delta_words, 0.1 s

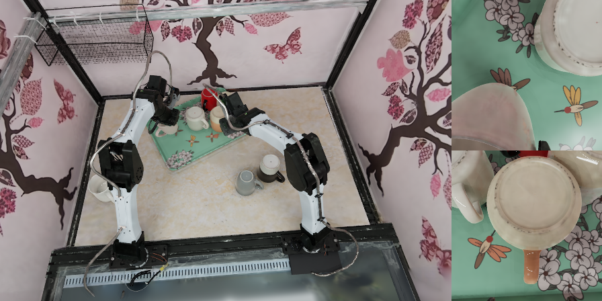R -4 837 598, -27 81 52, 89 0 46, 45. L -236 836 616, 15 94 31, 94 -3 -35, 9. Camera 956, -2 87 49, 100 2 0

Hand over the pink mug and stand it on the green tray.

R right 0 close 1 L left 7 down 22 near 17 tipnear 5 cw 4 tipleft 4 close 9
